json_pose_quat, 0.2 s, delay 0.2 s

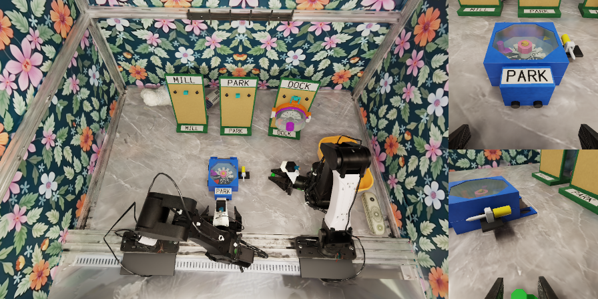R 269 -139 30, 38 90 -22, 92 -39 -2, 31. L 111 57 65, 91 0 -41, 0 -100 -1, 92. Camera -187 37 990, 51 2 -86, 3 -100 0
{"right": {"position": [0.269, -0.139, 0.030], "rotation": [0.350, -0.654, -0.428, -0.517], "gripper": 0.031}, "left": {"position": [0.111, 0.057, 0.065], "rotation": [0.003, -0.841, 0.002, -0.541], "gripper": 0.092}}

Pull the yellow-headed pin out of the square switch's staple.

{"right": {"position": [0.267, -0.139, 0.053], "rotation": [0.353, -0.655, -0.427, -0.514], "gripper": 0.032}}
